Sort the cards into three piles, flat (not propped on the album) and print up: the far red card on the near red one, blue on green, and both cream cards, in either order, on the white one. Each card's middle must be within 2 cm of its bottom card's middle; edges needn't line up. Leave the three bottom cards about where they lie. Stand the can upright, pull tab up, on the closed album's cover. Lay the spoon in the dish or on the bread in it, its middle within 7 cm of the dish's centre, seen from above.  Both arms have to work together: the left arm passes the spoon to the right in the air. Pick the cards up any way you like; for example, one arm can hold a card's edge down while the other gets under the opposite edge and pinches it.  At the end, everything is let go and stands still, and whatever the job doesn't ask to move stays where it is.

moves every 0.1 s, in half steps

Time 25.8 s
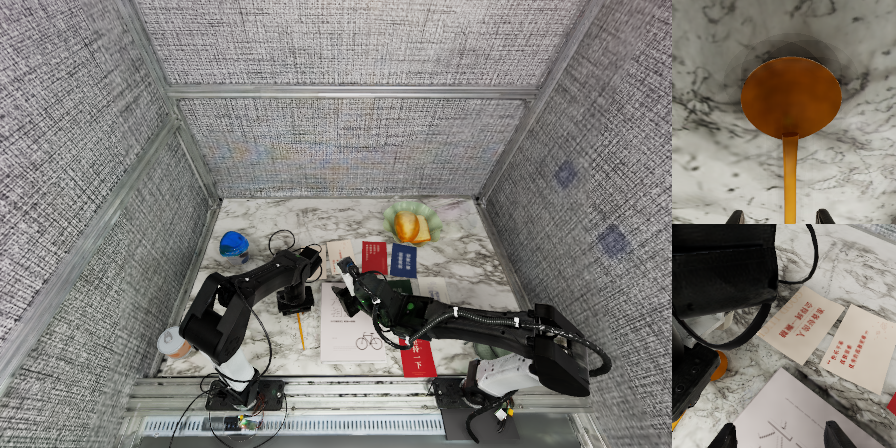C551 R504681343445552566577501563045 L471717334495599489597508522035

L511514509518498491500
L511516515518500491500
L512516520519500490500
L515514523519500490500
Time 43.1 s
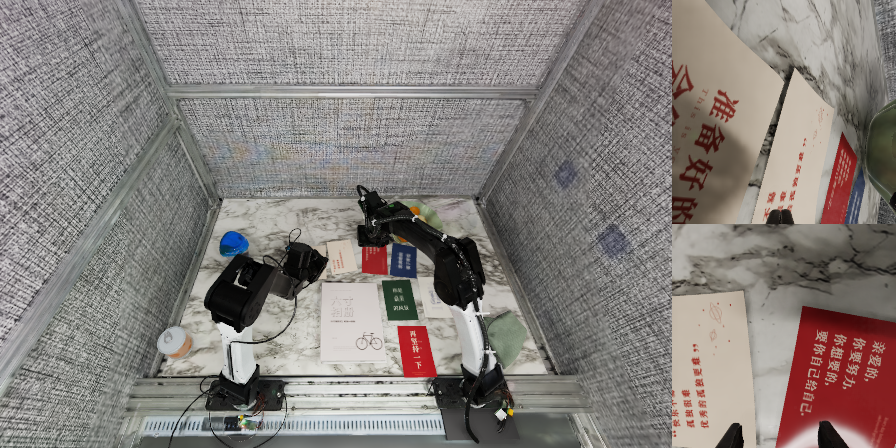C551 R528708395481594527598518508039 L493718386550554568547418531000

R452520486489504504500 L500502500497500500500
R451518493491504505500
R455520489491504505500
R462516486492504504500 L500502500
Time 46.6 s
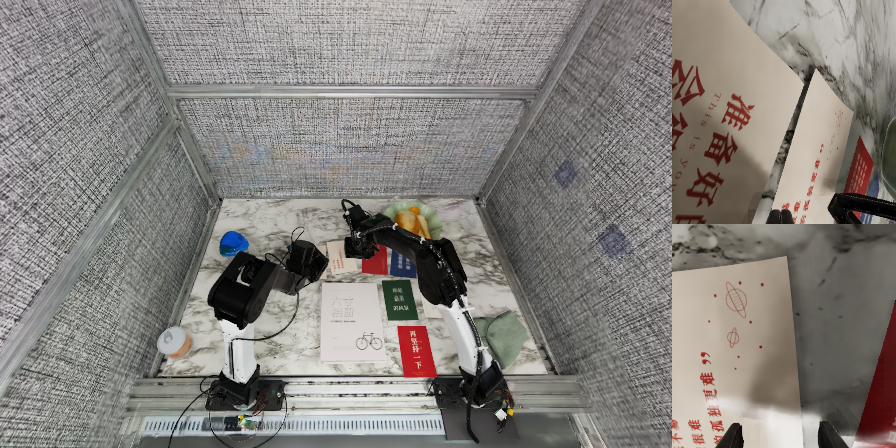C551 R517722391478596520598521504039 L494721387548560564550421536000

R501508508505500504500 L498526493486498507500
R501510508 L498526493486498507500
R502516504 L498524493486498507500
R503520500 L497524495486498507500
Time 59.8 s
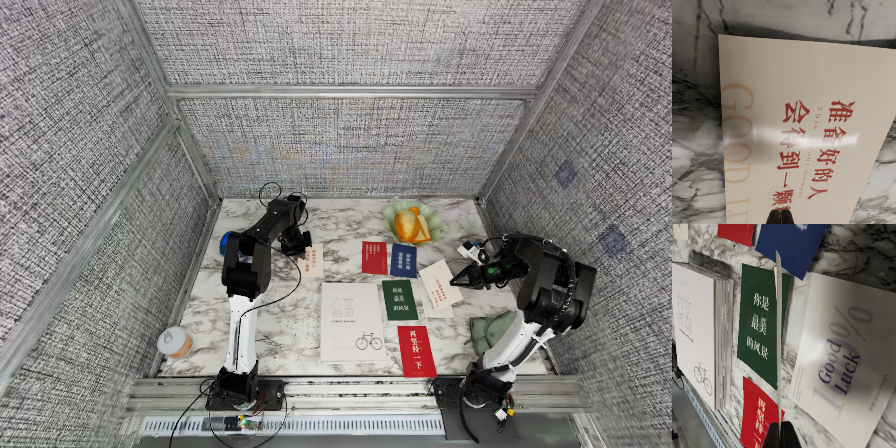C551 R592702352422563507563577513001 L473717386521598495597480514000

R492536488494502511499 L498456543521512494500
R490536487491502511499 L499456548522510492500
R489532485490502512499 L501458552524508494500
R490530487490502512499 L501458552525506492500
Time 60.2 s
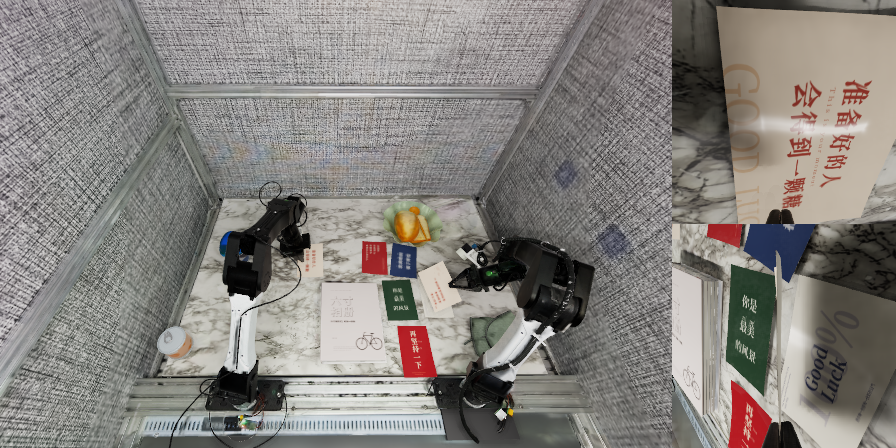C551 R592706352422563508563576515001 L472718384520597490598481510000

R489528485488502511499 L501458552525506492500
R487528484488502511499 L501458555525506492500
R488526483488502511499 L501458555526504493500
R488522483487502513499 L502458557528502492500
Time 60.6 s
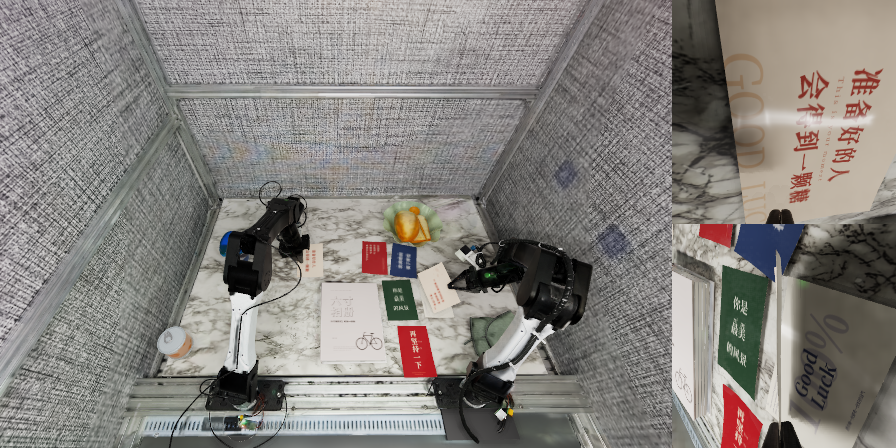C551 R592709352423563508563576515001 L471718383519597487598482507000

R488516483487502513499 L504458558528500492500
R487512481487502513499 L505458559529500490500
R487508481487502513499 L506458562529498490500
R487508481487502513499 L507458563530498492500
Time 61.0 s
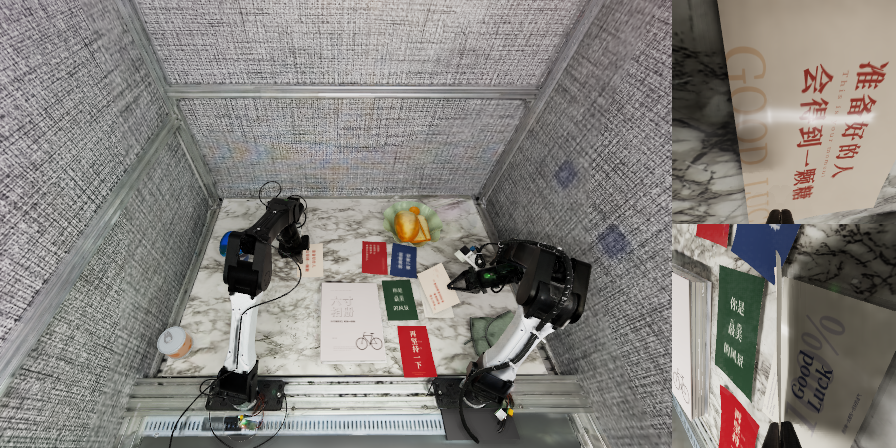C551 R592710353422563508563576515001 L471718382519597486598482506000

R487508481485502511499 L507458563530498492500
R487506481487502510499 L507462558528498492500
R490500484489502507499 L507470545524500494500
R493496489493502505499 L507474532518500494500
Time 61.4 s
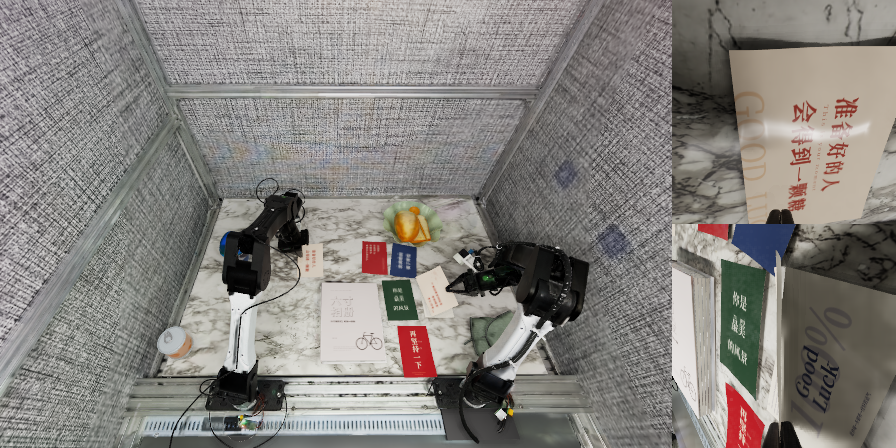C551 R591711351420560506560579512001 L471716388520598494598480506000

R497496495 L507478519512500495500
R500498497 L507478511508500496500
L505480507505500497500
L503486503
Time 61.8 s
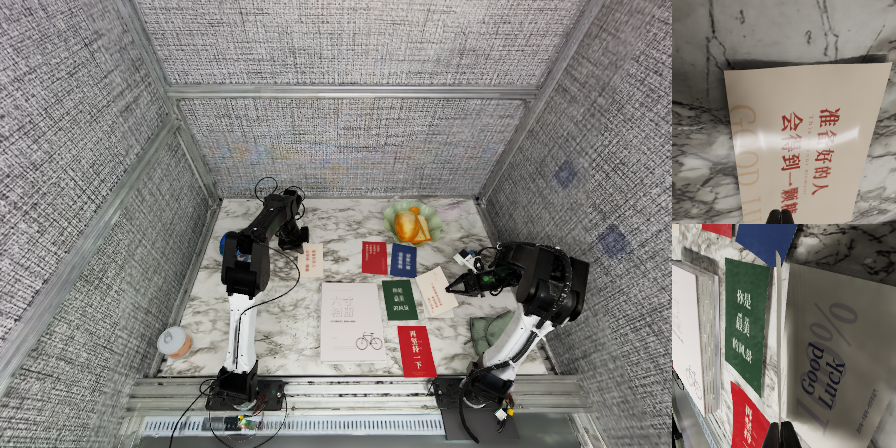C551 R590711350419559505559580510001 L472713390522598498597478505000

L501494498
hold
L498502496
L498504496
L500504497
L500504497
L498502496
L498502496
L500504497
L500502497
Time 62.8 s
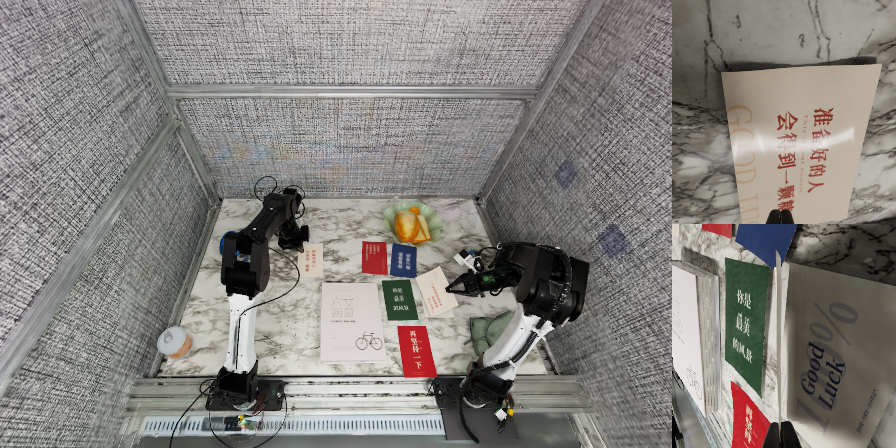C551 R590711350419559505559580510001 L472713391523597499597477504000

R502514501501500496539 L498504496499500502540
R504528501501500493539 L498506496500500500540
R515534504502498488526 L498506496500500500526
R526534509504498485500 L497508497
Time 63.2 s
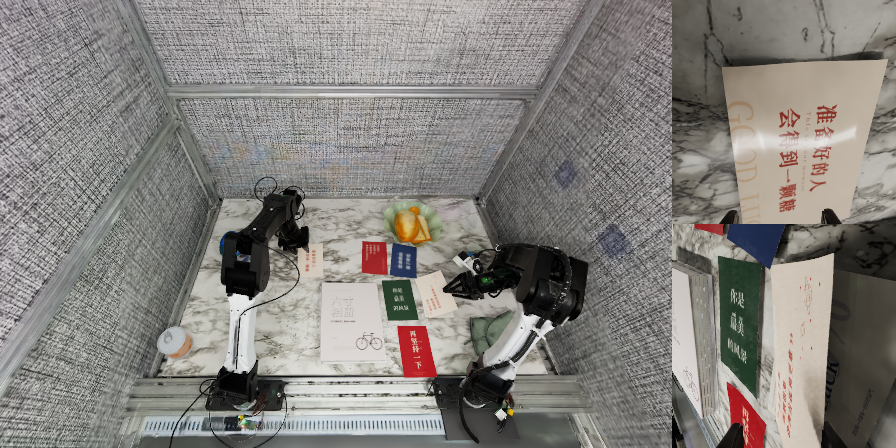C551 R590713350420559505559580508038 L472713390522597498597478505040

R539526512506498484500 L497504500
R551516514507498482500 L497504500
R555502515506496484500 L497504500
R554492516506494484500 L499504502
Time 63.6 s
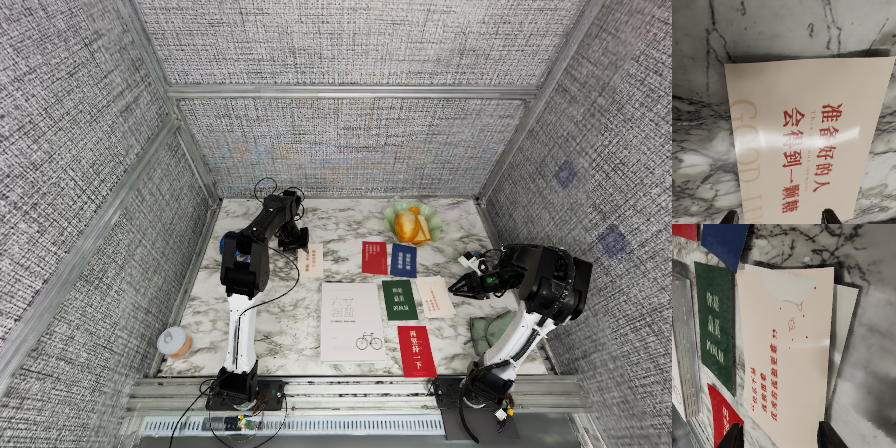C551 R597715352423564508564576508038 L471714389522597498597478505040

R542466509499492489500 L497504503
R530446502491492492500 L497504503
R497434503487496497500 L497504500
R469432506486502498500 L497504500
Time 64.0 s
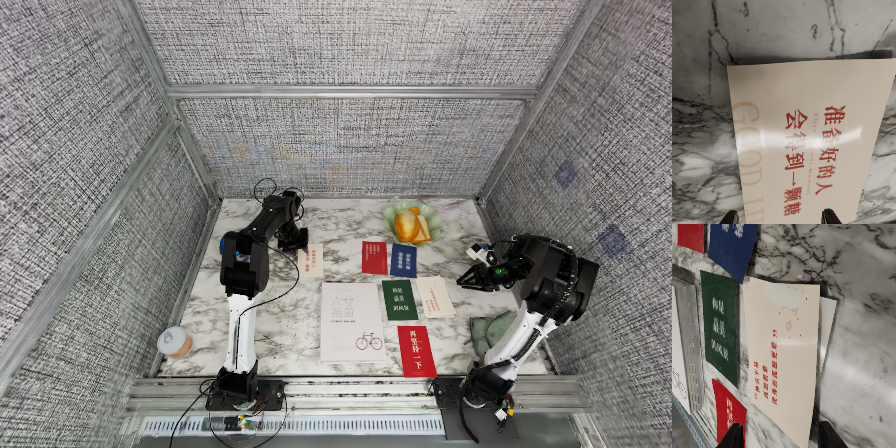C551 R601709354425566506566575506038 L471715389522597498597478505040

R440448510487508497500 L497504500
R420454522495512493500 L497502503
R412462531501516493500 L497502503
R436476533504518495500
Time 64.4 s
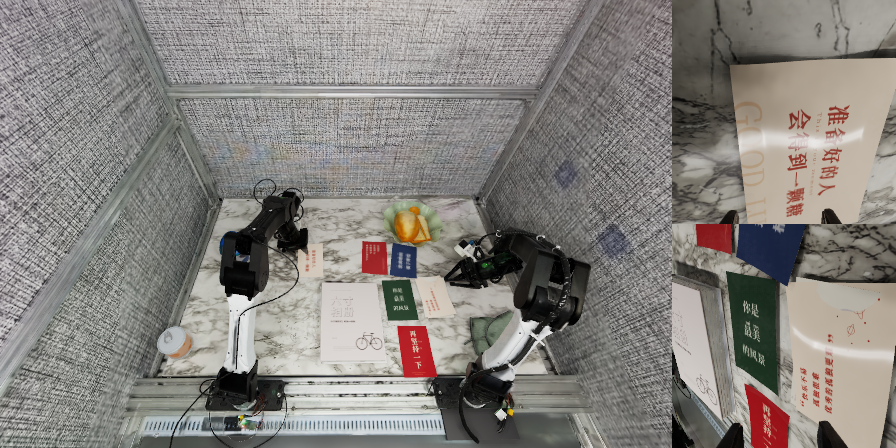C551 R589703354426567503567574499038 L471715389522597498597478505040

R441484542508520496500 L499502502
R436486548511522496500 L499502502
R424484551512522495500 L499502502
R435478550515518494500
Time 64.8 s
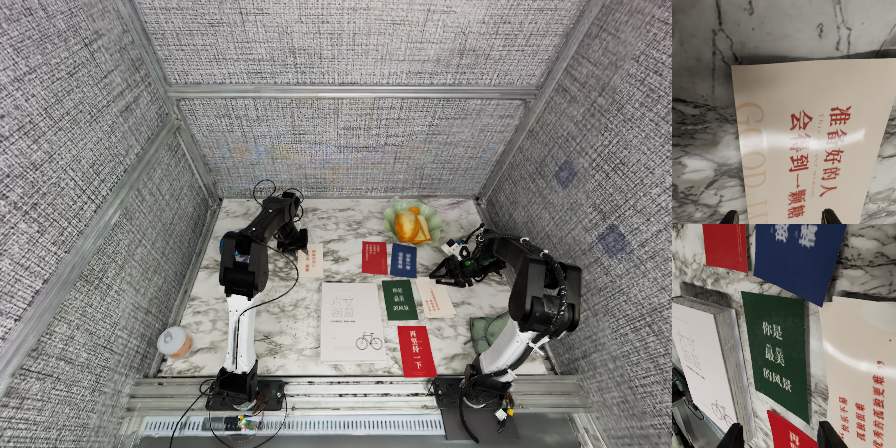C551 R577703357428569507568572492038 L470715389523597498597478505040

R438480555517520496500 L500502500
R436482558515522497500 L500504500
R425484559514524496500
R436480556517518496500
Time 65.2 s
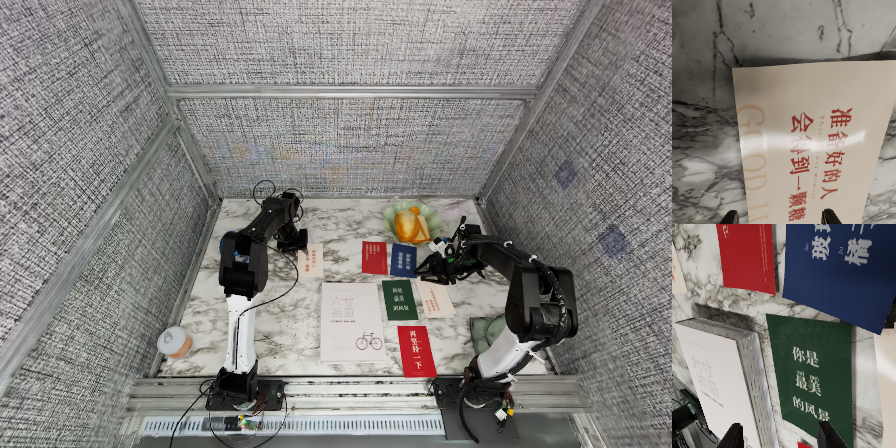C551 R566704360429570511568572486038 L470716389523597499597477504040

R440480559518520494500 L498502499
R439480564519524493500 L498504499
R428482565519524493500 L497504497
R439478558519520493500 L498504499
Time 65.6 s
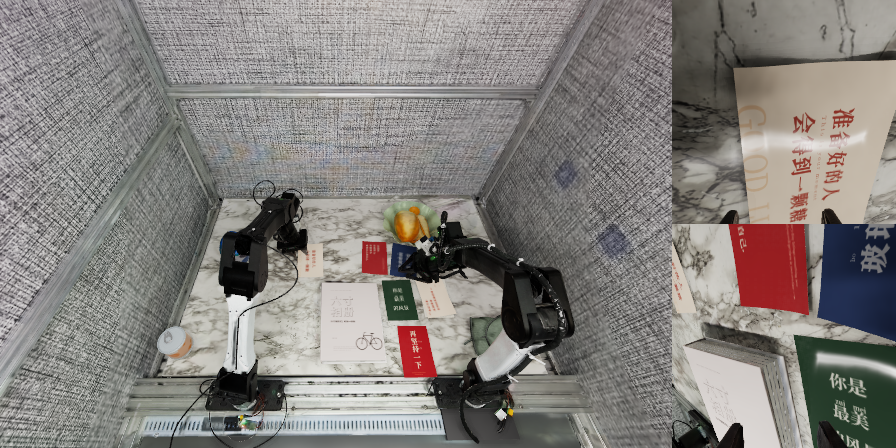C551 R554705363431571514569570481038 L470716389523597499597477505040

R439476564521522494500
R437478567521526494500 L500502500502502501500
R426478571522526492500
R435478563522522495500
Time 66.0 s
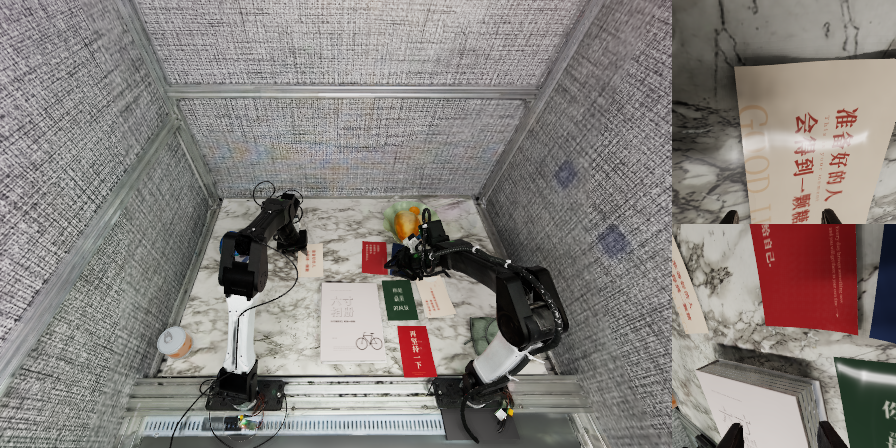C551 R543705366435574519570568476038 L470717389523597499597477504040

R435482568521524497500 L498500499
R432480576521526497500 L498502499
R419476581523526498500
R427468575524522499500
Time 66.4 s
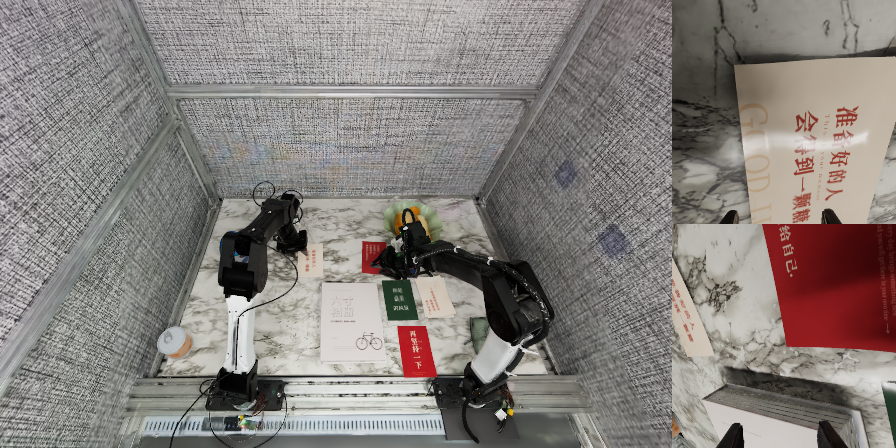C551 R533708369440576523570565470038 L470717389523597499597477504040

R427466575526524500500
R426468576524526499500 L497504500
R414472579524526499500 L497504500
R424470569523522501500 L498504499
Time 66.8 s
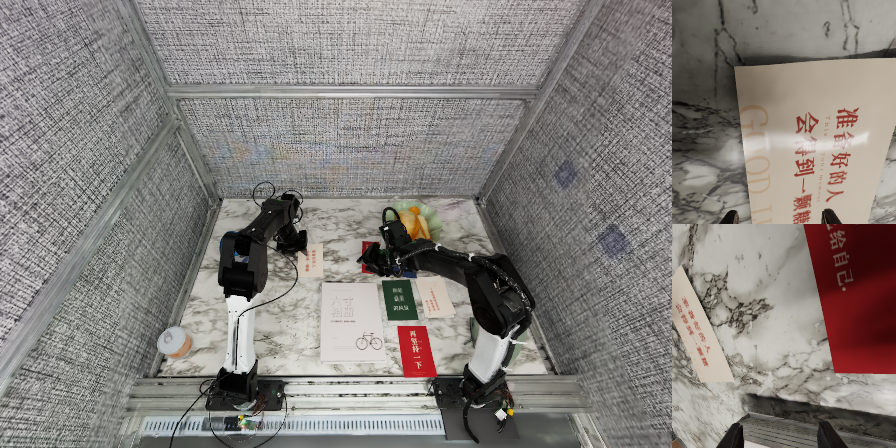C551 R522709374444578528570563465038 L470717389523597499597478504040

R425470568523524501500 L497504497
R423472571523526501500 L497504497
R410474576524526502500
R423474564523522504500
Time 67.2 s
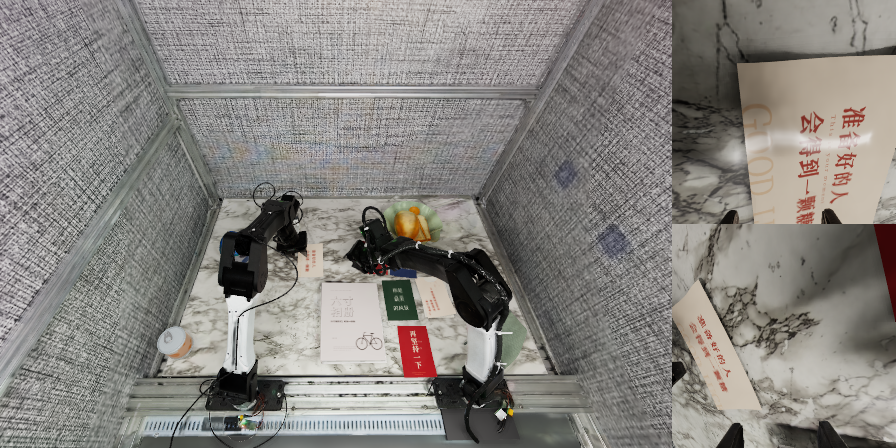C551 R513710378448579532569561461038 L470718388522598499597478504040

R426474561522522502500 L499500502
R433472562522524502500
R429472563522522502500 L497502500
R437476551519520503500
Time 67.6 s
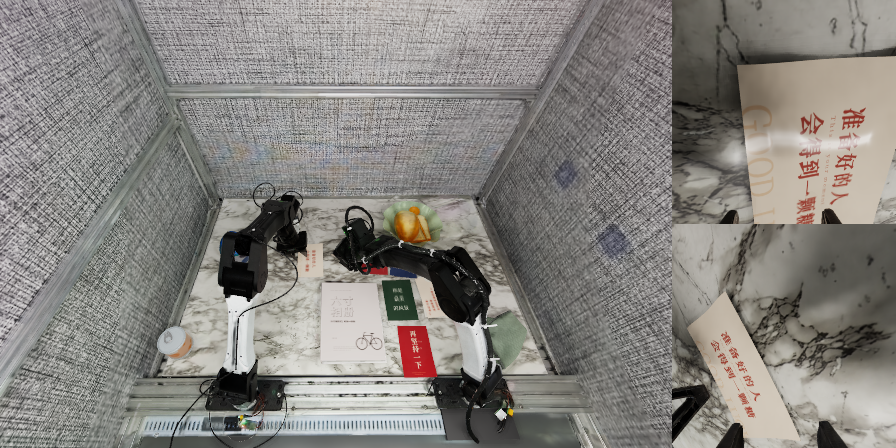C551 R501712383451579538566562457038 L470718388522598499597478503040

R447480542517518501500
R466478537517516501500
R476482535516512503500
R480484533516510503500
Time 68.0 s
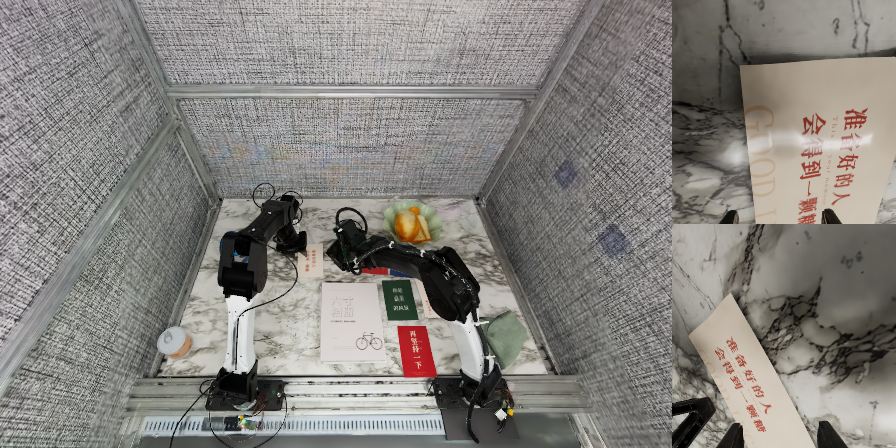C551 R497714385454579540565561454038 L469718389522598499597478504040

R479486535517510504500
R477486533517508504500 L498502499
R473482532519508505500
R470480533520506507500
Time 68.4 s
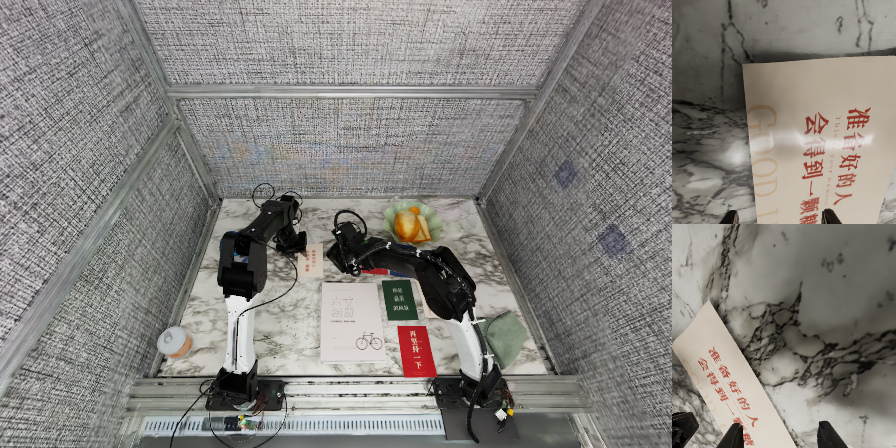C551 R498718385457581539565558452038 L469718388522598499597478504040

R468478536520506507500
R469470537522506508500
R471464538522506508500
R475460536522504508500
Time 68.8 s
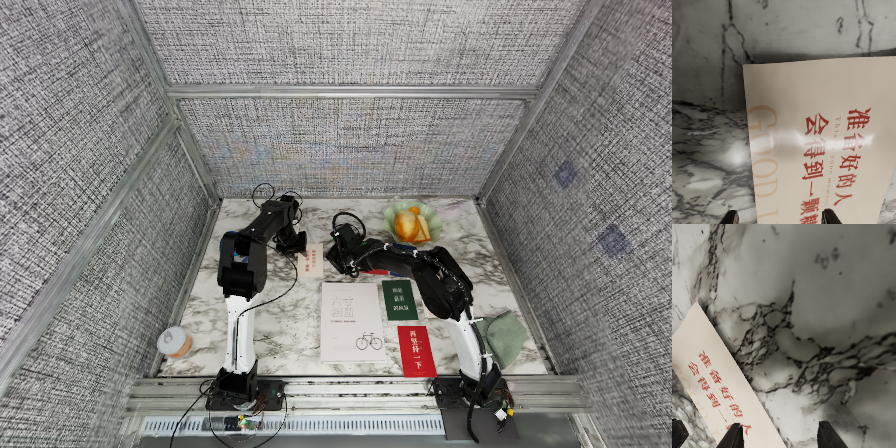C551 R497719385457581539565558451038 L469718388522598499597478504040

R475458536522504508500
R473460535522504508500
R473460535522504508500
R476464532519504508500
R484476523515502507500
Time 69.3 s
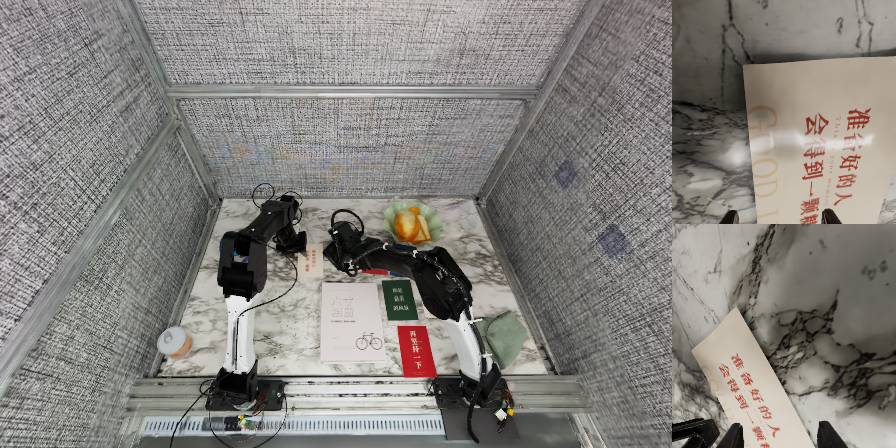C551 R494715388456577545563563455038 L469718388522598499597478504040

R491488514509502505500
R498498506
hold
R503506497
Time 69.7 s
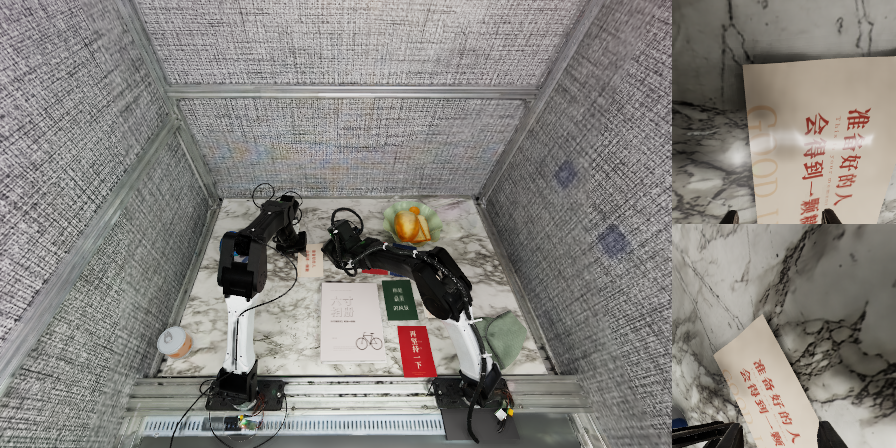C551 R493713390455574549562566457038 L469718388522598499597478504040

R504508495
R504508495
R504508495
R502508494
R504508495
R502508494
R504506495
R501504496
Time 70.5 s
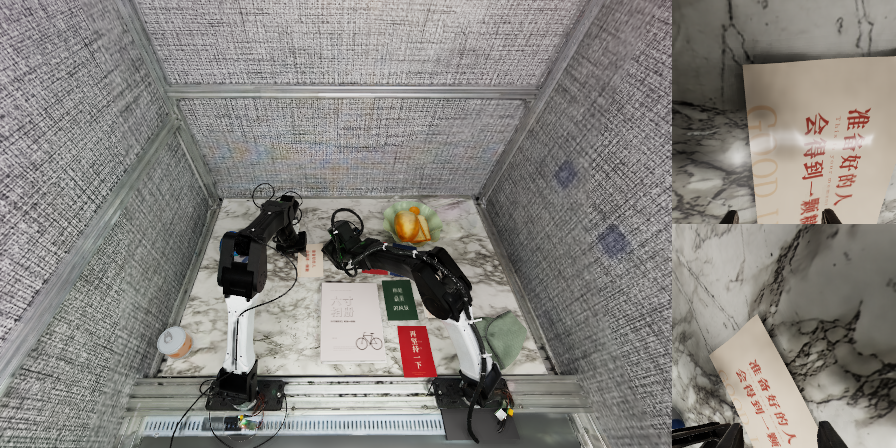C551 R494714390455575549562565457038 L469718388522598499597478504040

hold
hold
hold
R498512496503498503461 L499506502501502498500
R497522495506500505461 L496514502
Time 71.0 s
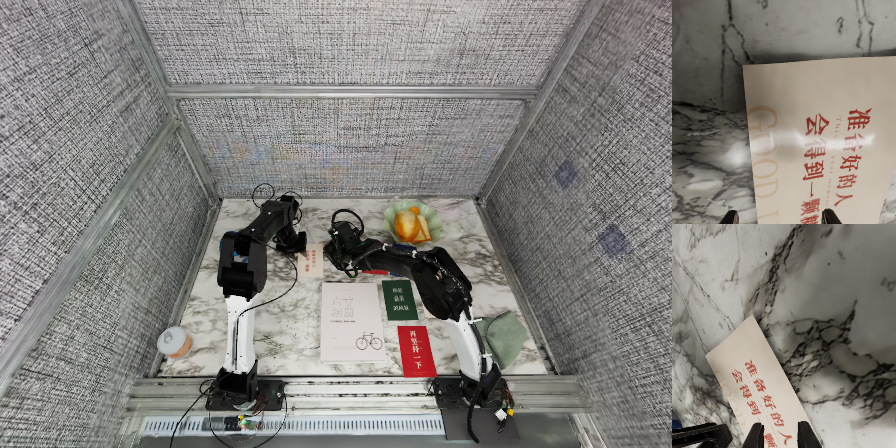C551 R494716389455575548562565456009 L469718388522598499597478503040

R495528496511500509482 L496518502503502497500
R489520504515500513500 L499520504
R484510513518500515500 L501518506504502498500
R483506517518500515500 L505514507504502498500
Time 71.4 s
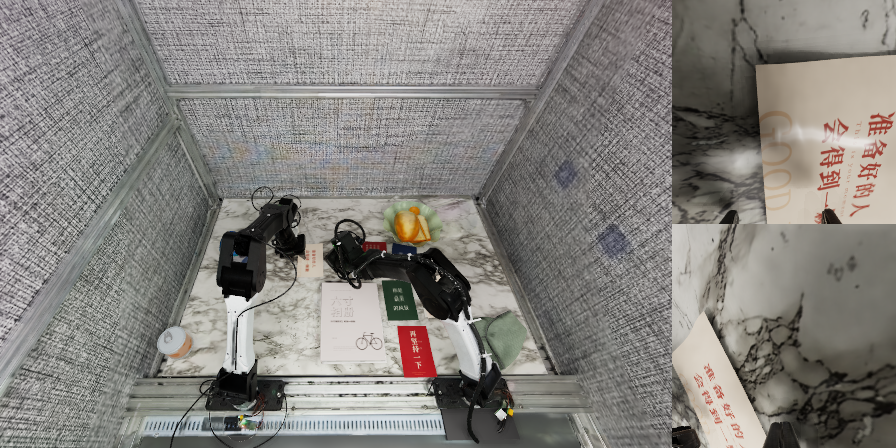C551 R495723387453573550561567458000 L468721388522598499597478503040

R483494517517500514500 L505512507
R486496514515500513500 L503510505
R490502509512500510500 L505512504503502497500
R492506509511500509500 L504514501
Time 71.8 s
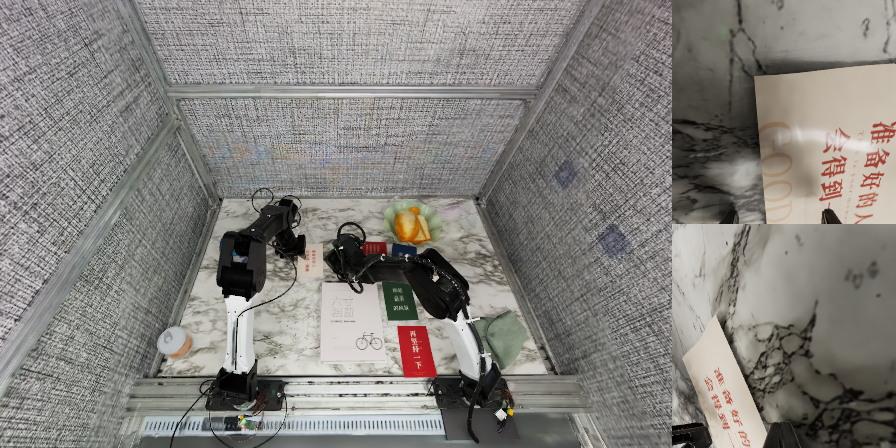C551 R494724388450567554557573462000 L468723388522597501597478502040

R495512506509500508500 L504516501
R496518505509500508500 L506512502
R499522502506500505500 L506514502501502498500
R500522500 L506514502
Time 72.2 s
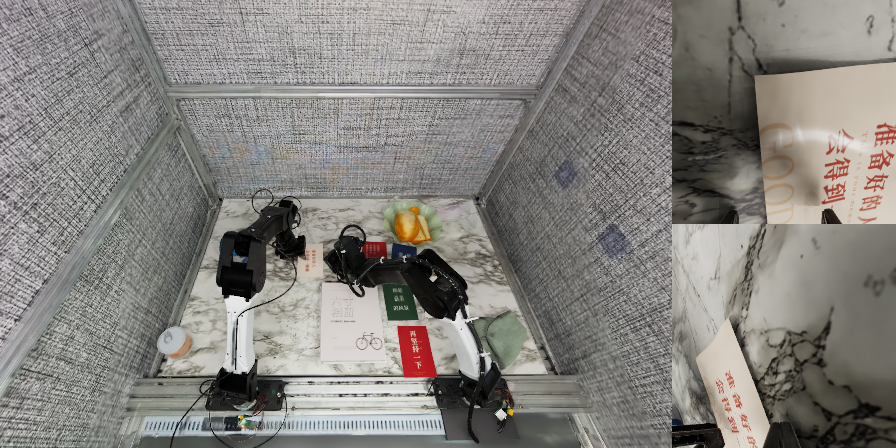C551 R493724389446562557553578466000 L468723388522597501597478501040

R503522497 L504514501
R507522495 L506514502
R505522494 L504514501
R506522492 L504514501
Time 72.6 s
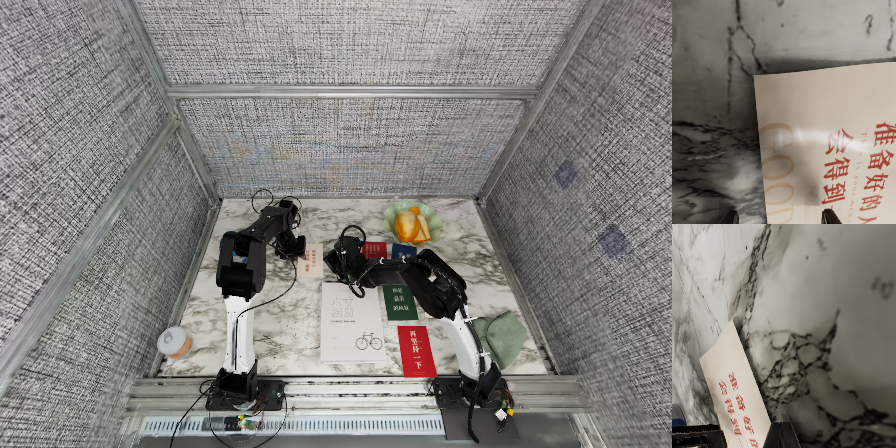C551 R492724390446561558552579467000 L468723388522597501597477501040

R506522492 L504514501
R508522494497500495500 L504514501
R508520494497500495500 L504514501
R508520494497500495500 L504514501
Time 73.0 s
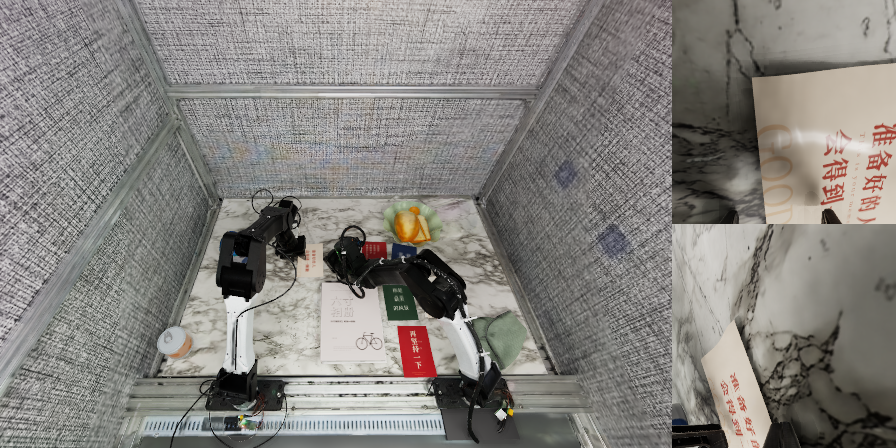C551 R492724390445560559552579468000 L468723388523597502597477501040

R508520494495500493500 L503514500
R508520494495500493500 L503514500
R508520494495500493500 L503514500
R508520494495500493500 L503512500
R508518494495500496500 L503514500
R507516495495500496500 L503514500
R505516494495500496500 L501514498
R507516495495500496500 L500512500
R505516494495500496500 L500514500
R505516494 L501514498
R505516494 L503512500
R507516495 L501514498
R505516494 L501514498
R505516494495500496500 L501514498
R508516494 L517512498
R509514495 L534510500498500499500
R508516494 L538508501
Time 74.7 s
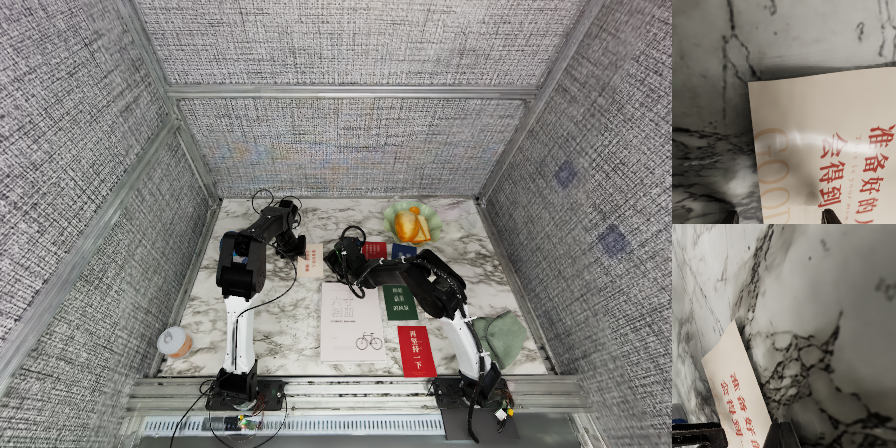C551 R492724390445560559552579468000 L469723389523597503597477500040

R505516494 L545508499501498498500
R502516494 L539506494
R499516494 L530506492496496499500
R499516494 L527504489494496498500
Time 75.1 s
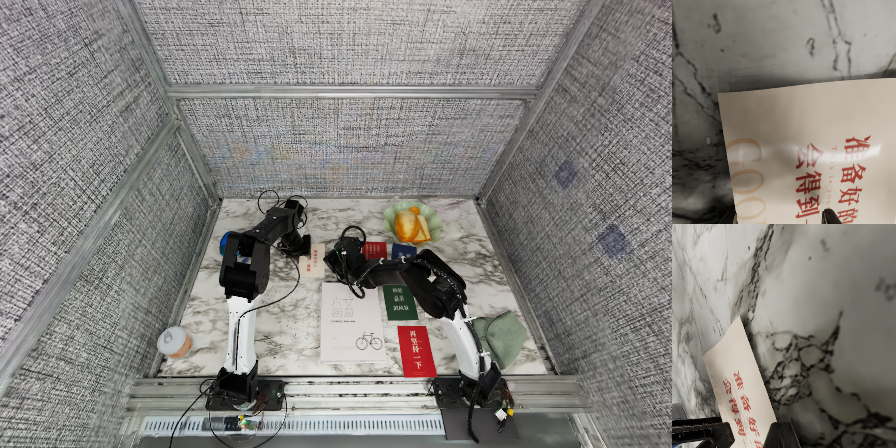C551 R492724390445560559552579468000 L473723390523597506597477500040

R499516494 L530504489493498496500
R499514494 L530500489494500495500
R499516494 L530498489492500494500
R499516494 L530494489494502492500
R499516494 L530490489492502491500
R499516494 L530480489490502487500
